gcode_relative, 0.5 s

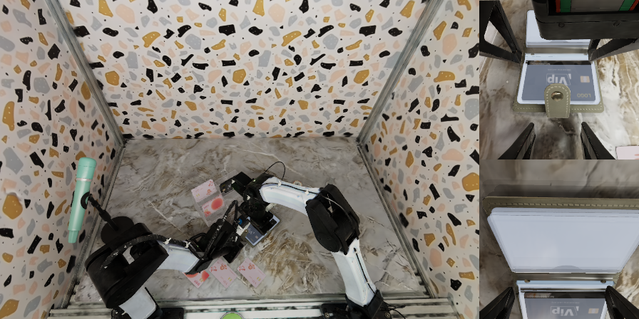R 305 -25 21, 0 -1 -100, -74 -67 1, 91. L 238 41 26, 48 -53 -70, -74 -67 0, 44. Camera -129 60 893, 65 -3 -76, -3 -100 2

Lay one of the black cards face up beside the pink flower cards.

T1 G91 G1 X0.5 Y0.0 Z-0.2 A0.0 B0.0 C0.0 S91.8
T2 G91 G1 X0.0 Y0.0 Z0.0 A0.1 B-0.1 C0.1 S44.6
